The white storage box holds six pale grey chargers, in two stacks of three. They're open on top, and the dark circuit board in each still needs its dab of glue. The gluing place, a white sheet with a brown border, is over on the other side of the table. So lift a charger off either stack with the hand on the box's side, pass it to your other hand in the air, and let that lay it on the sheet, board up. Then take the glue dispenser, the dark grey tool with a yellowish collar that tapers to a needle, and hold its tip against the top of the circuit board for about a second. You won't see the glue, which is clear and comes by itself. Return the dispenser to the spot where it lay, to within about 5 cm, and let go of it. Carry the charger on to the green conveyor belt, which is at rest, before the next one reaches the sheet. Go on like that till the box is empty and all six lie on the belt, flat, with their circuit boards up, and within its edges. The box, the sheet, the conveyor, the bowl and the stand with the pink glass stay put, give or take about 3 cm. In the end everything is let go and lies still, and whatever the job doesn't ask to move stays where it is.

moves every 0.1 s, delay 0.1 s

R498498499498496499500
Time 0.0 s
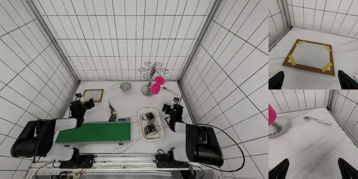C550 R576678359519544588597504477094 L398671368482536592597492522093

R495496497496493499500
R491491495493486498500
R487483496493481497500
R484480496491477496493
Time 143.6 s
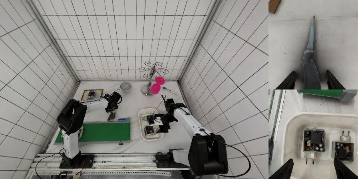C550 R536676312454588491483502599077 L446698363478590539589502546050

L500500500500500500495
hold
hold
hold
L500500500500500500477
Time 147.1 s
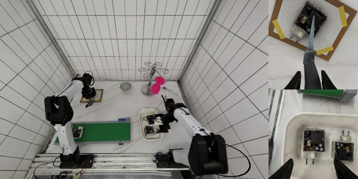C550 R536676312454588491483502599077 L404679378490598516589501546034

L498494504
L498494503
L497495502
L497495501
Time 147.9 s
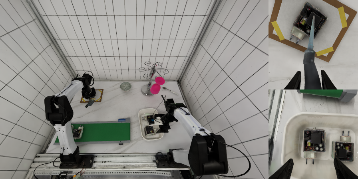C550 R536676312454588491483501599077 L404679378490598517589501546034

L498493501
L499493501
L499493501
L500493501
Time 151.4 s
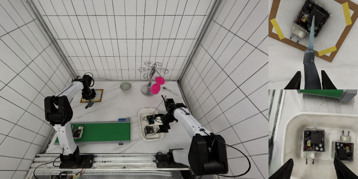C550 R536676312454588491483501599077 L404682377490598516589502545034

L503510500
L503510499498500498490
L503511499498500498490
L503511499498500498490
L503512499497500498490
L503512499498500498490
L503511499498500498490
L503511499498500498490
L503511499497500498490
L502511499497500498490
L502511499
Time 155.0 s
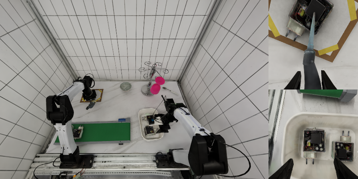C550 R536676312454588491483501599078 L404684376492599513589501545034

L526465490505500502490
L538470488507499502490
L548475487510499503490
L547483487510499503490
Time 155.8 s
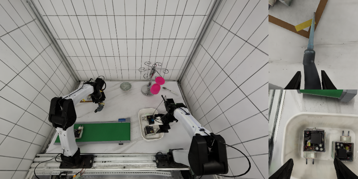C550 R536676312454588491483501599078 L426682368488598516590504544034

L541489497515496503490
L539489496515496502490
L532499497514496502490
L526508498513496502490
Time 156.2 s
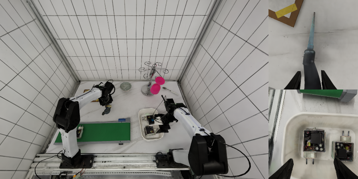C550 R536676312454588491483501599078 L440685365485596522590504544034

L518510500512496501490
L511514503510496501490
L506519504509497501490
L503520505507498501490
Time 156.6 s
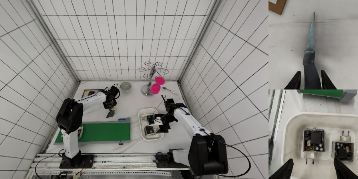C550 R536676312454588491483501599078 L446690363483595527589503546034

L502521503506498501490
L502517503505499501490
L502511504505499501490
L502505504505500501490
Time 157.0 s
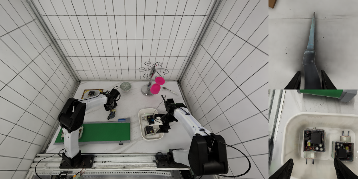C550 R536676312454588491483501599078 L446697363483594528588502547034

L501504502504500501490
L501503500503500502490
L500502499503500502490
L500502499503500502490
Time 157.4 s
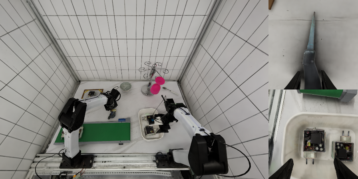C550 R536676312454588491483501599078 L446697364483594530588501548034

L500502499502500502490
L500501499502500502521
L500500499501500501521
L500500499501500501516
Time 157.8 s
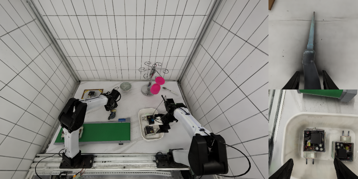C550 R536676312454588491483501599078 L446698364482593531588501547045

hold
hold
hold
hold
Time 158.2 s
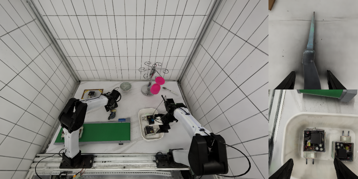C550 R536676312454588491483501599078 L446698364481593532588501548054

hold
L500489499
L500478499
L498457501
L497436505501501499500
L486440515502505498505
L473457518501510498505
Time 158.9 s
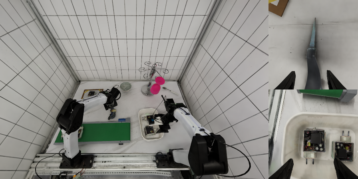C550 R536676312454588491483501599078 L446689365481593532588501547055

L461480516498512500500
L458495517496515501505
L463499518497517500505
L467500520498519499500
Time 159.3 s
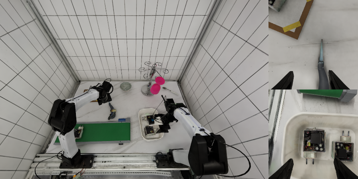C550 R536676312454588491483501599078 L433682371483593533591502542061

L480498516500516498500
L480499518500516498505
L478501521500517498505
L472502525500519498500
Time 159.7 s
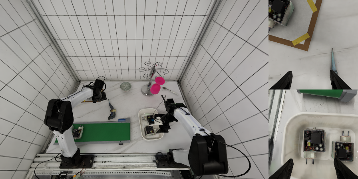C550 R536676312454588491483501599078 L423682375487593533595503530065

L478502523501514498500
L477503525502515498505
L478503526501517497505
L473503530501519497500
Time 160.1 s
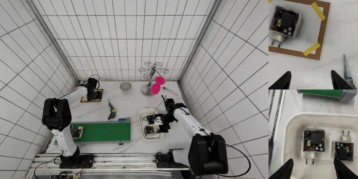C550 R536676312454588491483501599078 L413683379490594534598503520070

L477502525502514497500
L477503522501514498500
L482504520501515498500
L483504523501515497500
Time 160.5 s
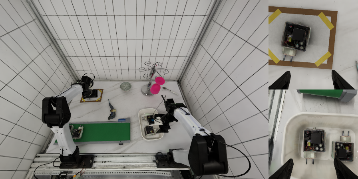C550 R536676312454588491483501599078 L403683385494594535599503510071

L484504518500513497500
L485504514500511497506
L489503512500510497506
L492504511500509497500
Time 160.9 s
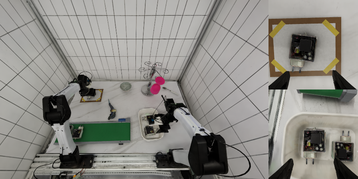C550 R536676312454588491483501599078 L397684390497593535600503501075

L493504511500508497500
L494504510500507497500
L494504509500507497500
L494503509500506497500
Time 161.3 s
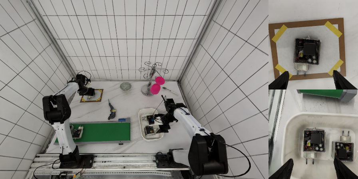C550 R536676312454588491483501599078 L395684391499594535600503496076

L494503509501506497500
L495503509501505497500
L497504507501505497500
L499503507501504497500
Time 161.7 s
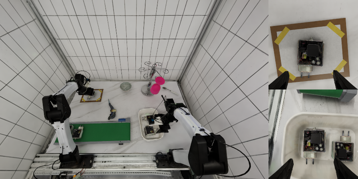C550 R536676312454588491483501599078 L392684392500594535600503494076

L500503506501503497500
L500503506501503497500
L500503507501503497500
L500503505500502497500
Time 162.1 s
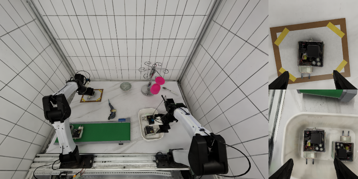C550 R536676312454588491483501599078 L392684393501594535600502492076

L501502503
L501500501
hold
hold
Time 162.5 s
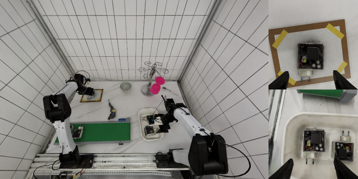C550 R536676312454588491483501599078 L392685394503594535600500490076

hold
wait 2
R496507500499500503500 L500508505
R491515500498500506500 L499515510500501500500
R488524499498500507500 L500522513
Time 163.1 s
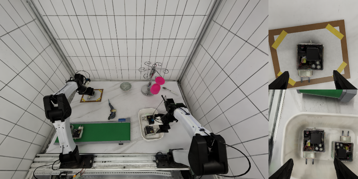C550 R535676312453588491483501599078 L392686395504594535600500490076

R486531499498500506500 L501525513
R488527501500500505500 L501520512
R489522503501500503500 L502514512503501501500
R491517504 L502507512504501501500
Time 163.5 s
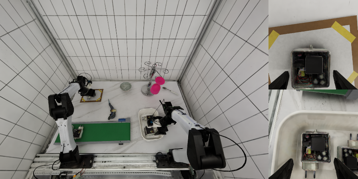C550 R533684311450586489483503599078 L392695396504595532599499490076

R492514502 L502504511504501501500
R494510500 L502502509503501501500
R495507499 L503500507
R495505498 L503499506
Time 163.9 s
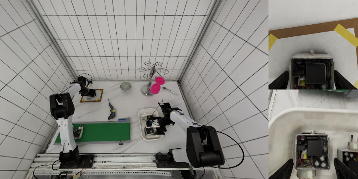C550 R532687312449586491483501599078 L392697398504594533599499490076

R496504497 L503498505
R496504496 L502499504
R496504495498500502493 L502499503502501500496
R497504496498500502493 L502500503
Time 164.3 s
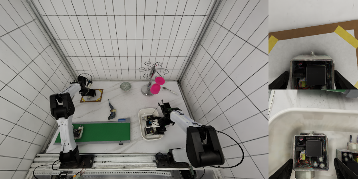C550 R532688312449585491484500599076 L392697399504594534599500490076

R498502498 L501500501
hold
L501501499
L501502498
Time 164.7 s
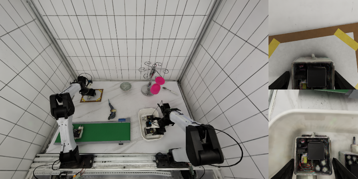C550 R531689311448585490484502599071 L392696400504593536599500489073

R500500500500500500495 L501502498499500500494
R500500500500500499495 L501502498499500500494
L501502498
L501502498
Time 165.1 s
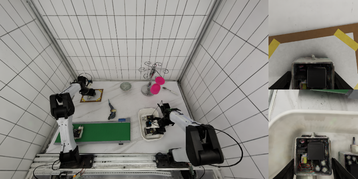C550 R531689311447584490484502599067 L392696400504593536599500489068

L501502498
L501501498
R501500500500500500479 L501501499500500500478
R501500500500500500479 L501500499500500500478
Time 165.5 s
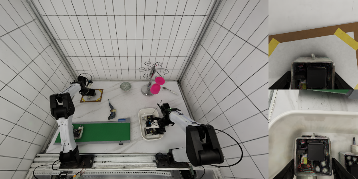C550 R531689311447584490484502599063 L392697400504593536599500489063

R501500501501500499487 L500500499500500500488
R501500501501499499487 L500500499500500500488
R501500501501500500487 L500500499500500500488
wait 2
R501488501 L500488499
R501477501 L500477499
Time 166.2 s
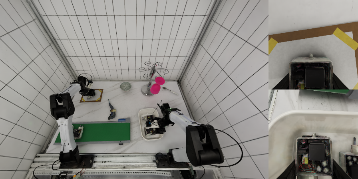C550 R531689311447584489484502599059 L392697400504593536599500489058

R501458501 L501457495
R501443501 L502435493
R501449497 L505433483502499501490
R501461491496500500490 L508433475505498501490
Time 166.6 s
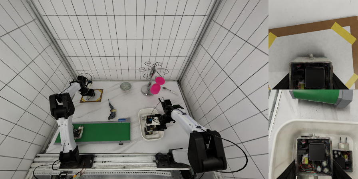C550 R530677314447585494484497599059 L393693396505595530599498489058

R502474486494499499490 L510442466506497501490
R501479488494499499490 L510458463505496501490
R501481492497499500490 L508471464505496501490
R500482495 L507477467506496501490
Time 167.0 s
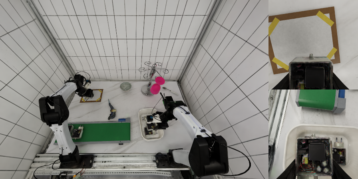C550 R531669313448585491484501599059 L397681383505595530599498489058

R500486495 L503477483508496502490
R500489496 L503473485509496502490
R500491497 L504472484510495502490
R500492498 L507474473508495501490
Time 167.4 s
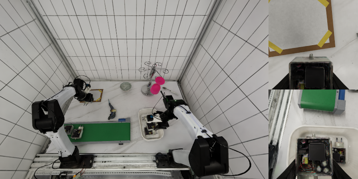C550 R531667312448585489484503599059 L400681371504596529600498490058

R500492498 L504474483508496501490
R500492499 L504475484509496501490
R500493499 L504477480508495502490
R500496499 L507480469506495502490
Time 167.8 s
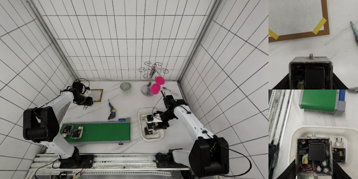C550 R531666312448585489483502599059 L403679361504595530600499492058

L505478481507496501490
L504478481507496501490
L504481477506495501490
L507483467505495501490
